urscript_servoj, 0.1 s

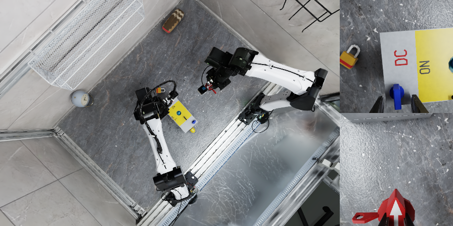R joints 16 91 78 -71 -14 -65, 278 -186 157, 3 26 -96, 99 -15 -1, 18. L joints -27 125 114 -72 20 70, 379 46 123, -6 -36 -93, -99 14 1, 32. Camera 289 91 928, 5 -5 -100, -73 -68 0
servoj([0.2756, 1.5839, 1.3581, -1.2436, -0.2460, -1.1337]) # right
rq_move(208) # right
servoj([-0.4649, 2.1857, 1.9975, -1.2564, 0.3531, 1.2238]) # left
rq_move(169) # left

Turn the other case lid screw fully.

rq_move(255) # right
servoj([-0.4656, 2.1850, 2.0132, -1.2814, 0.3586, 1.2102]) # left
rq_move(170) # left
